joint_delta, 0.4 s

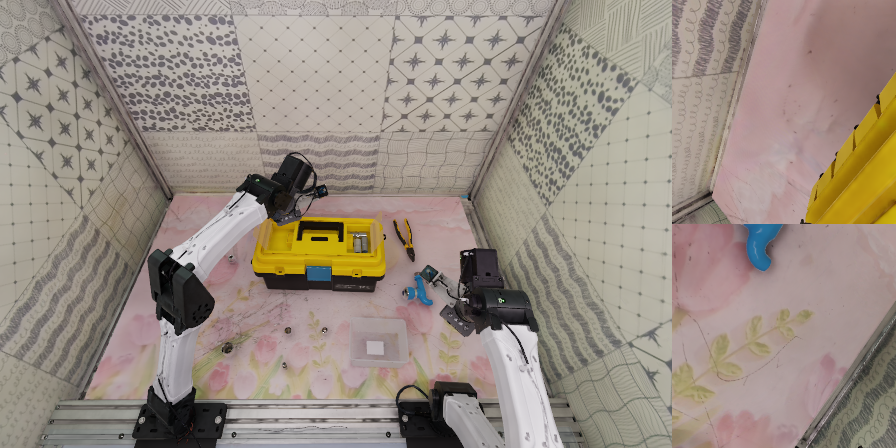R joints -2 50 58 -72 11 -50, 186 -344 196, 42 -20 -89, 60 -68 44, 54. L joints -34 121 125 -61 -29 44, 477 85 230, 66 12 -74, -69 -32 -66, 17. Camera -140 -52 873, 65 -1 -76, 0 -100 0

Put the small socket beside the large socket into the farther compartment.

R500500500500500500499 L478472479435473505483
